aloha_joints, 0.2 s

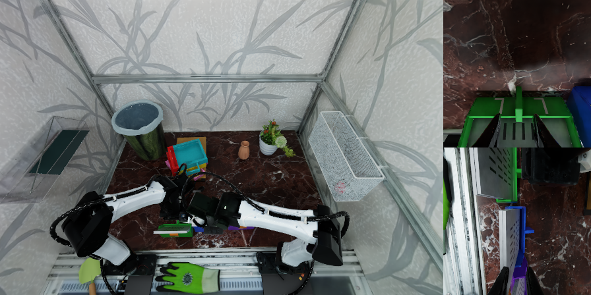R joints 71 83 70 -59 8 -20, 124 -12 172, 23 26 -94, 97 -3 23, 18. L joints -41 91 55 -58 4 -42, 170 138 57, -11 1 -99, 0 -100 -1, 34. Camera -116 -58 893, 64 -1 -77, -1 -100 0
[-0.723, 1.592, 0.959, -1.018, 0.068, -0.725, 0.37, 1.245, 1.443, 1.228, -1.021, 0.134, -0.347, 0.19]

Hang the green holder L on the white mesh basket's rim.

[-0.733, 1.632, 0.902, -0.908, 0.067, -0.734, 0.38, 1.245, 1.443, 1.228, -1.021, 0.134, -0.347, 0.19]
